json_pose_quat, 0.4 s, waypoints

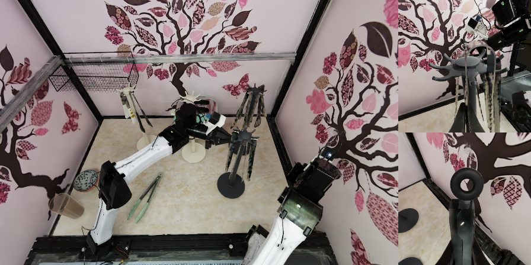R 174 -465 329, 64 -59 -48, -68 -74 0, 18. L 286 -214 360, -33 -94 -3, -94 33 -10, 3. Camera -108 -95 883, 64 0 -77, -2 -100 -2
{"right": {"position": [0.174, -0.465, 0.329], "rotation": [0.184, 0.802, -0.313, 0.474], "gripper": 0.018}, "left": {"position": [0.286, -0.214, 0.360], "rotation": [0.547, 0.387, -0.605, 0.429], "gripper": 0.003}}

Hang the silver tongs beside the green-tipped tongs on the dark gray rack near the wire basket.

{"right": {"rotation": [0.185, 0.802, -0.313, 0.474], "gripper": 0.000}, "left": {"position": [0.289, -0.218, 0.337], "rotation": [0.547, 0.403, -0.599, 0.423], "gripper": 0.000}}
